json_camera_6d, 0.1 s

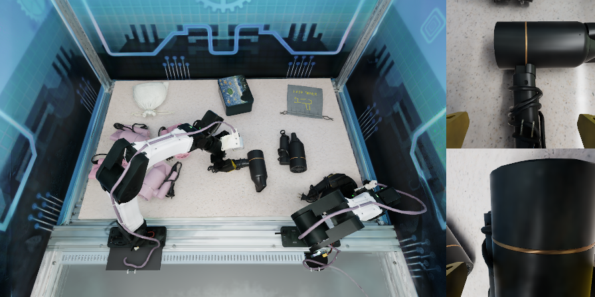R 425 157 944, -5 -17 98, 43 89 17, 89. L 32 26 960, 63 34 70, 9 86 -50, 89. Camera 943, 0 -50 -87
{"right": {"position": [0.425, 0.157, 0.944], "rotation": [0.901, -0.432, -0.031, 0.430, 0.886, 0.174], "gripper": 0.089}, "left": {"position": [0.032, 0.026, 0.960], "rotation": [0.769, -0.377, -0.517, 0.087, 0.862, -0.500], "gripper": 0.089}}

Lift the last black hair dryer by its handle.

{"right": {"position": [0.411, 0.162, 0.948], "rotation": [0.918, -0.395, 0.036, 0.380, 0.902, 0.204], "gripper": 0.090}, "left": {"position": [0.032, 0.026, 0.960], "rotation": [0.769, -0.376, -0.517, 0.084, 0.861, -0.501], "gripper": 0.090}}
